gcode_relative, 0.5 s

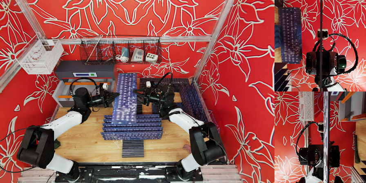R 354 -44 286, 31 95 1, 1 1 -100, 36. L 352 60 278, 30 -95 0, -1 0 100, 2. Camera -125 -60 873, 64 1 -76, -1 -100 -2

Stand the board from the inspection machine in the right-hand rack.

T1 G91 G1 X0.3 Y1.1 Z-6.5 A-0.1 B0.4 C-0.1 S0.0
T2 G91 G1 X-0.4 Y-0.3 Z-0.8 A0.0 B0.1 C-0.2 S0.0
